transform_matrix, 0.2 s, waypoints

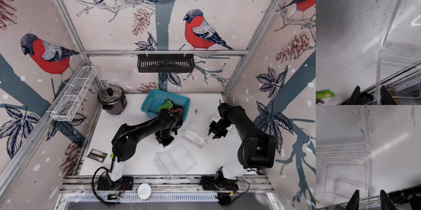R 248 -290 116, -10 25 -96, -65 -75 -12, 27. L 193 26 114, -17 10 -98, -70 -72 5, 26. Camera -126 53 880, 64 0 -77, 0 -100 0
right matrix: 0.755 -0.648 -0.102 0.248 -0.612 -0.752 0.246 -0.290 -0.236 -0.123 -0.964 0.116; gripper: 0.027
left matrix: 0.696 -0.697 -0.172 0.193 -0.691 -0.715 0.103 0.026 -0.195 0.047 -0.980 0.114; gripper: 0.026

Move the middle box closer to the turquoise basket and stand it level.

right matrix: 0.749 -0.650 -0.128 0.242 -0.606 -0.751 0.263 -0.288 -0.267 -0.120 -0.956 0.120; gripper: 0.026
left matrix: 0.650 -0.716 -0.256 0.176 -0.718 -0.688 0.102 0.025 -0.249 0.118 -0.961 0.118
